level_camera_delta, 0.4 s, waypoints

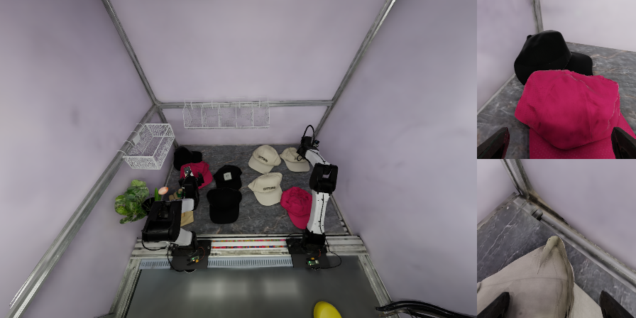R 525 800 693, 52 71 48, 63 5 -77, 86. L -309 769 485, -37 33 87, 93 4 38, 91. Camera 872, 0 77 63, 100 0 0

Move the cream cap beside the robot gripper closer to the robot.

R496534482488500503501 L500500500
